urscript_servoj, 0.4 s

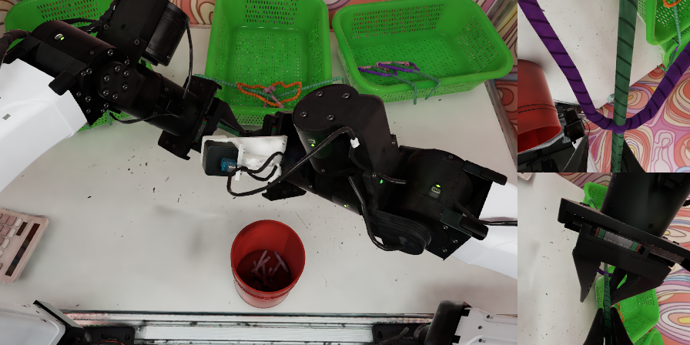R joints 57 73 66 -24 10 -48, 246 12 275, 61 61 -50, 71 -14 69, 7. L joints -31 90 88 -60 33 -93, 268 36 241, 7 -67 -74, 79 -42 45, 24. Camera -16 15 690, 45 -3 -89, -1 -100 3
servoj([0.9879, 1.2778, 1.1558, -0.4206, 0.1671, -0.8354]) # right
rq_move(236) # right
servoj([-0.5494, 1.5631, 1.5289, -1.0427, 0.5692, -1.6246]) # left
rq_move(187) # left

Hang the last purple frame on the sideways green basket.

servoj([0.9901, 1.2918, 1.1548, -0.4356, 0.1724, -0.8397]) # right
rq_move(241) # right
servoj([-0.5404, 1.5546, 1.5335, -1.0482, 0.5693, -1.6193]) # left
